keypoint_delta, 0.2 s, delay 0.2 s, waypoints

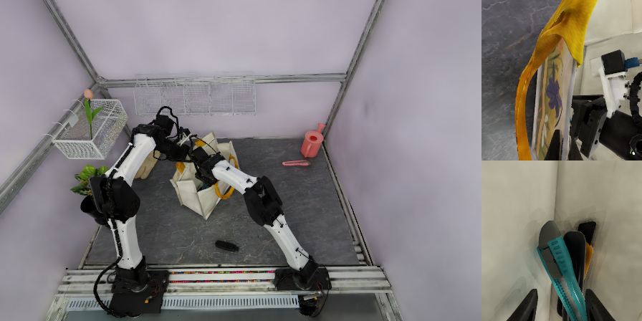R -180 802 535, -28 89 35, 82 41 -40, 47. L -235 688 561, 50 85 17, 84 -41 -36, 5. Camera 878, -1 78 63, 100 2 0

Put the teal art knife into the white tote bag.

R501491498498498501505501498 L500499499495502503502498500
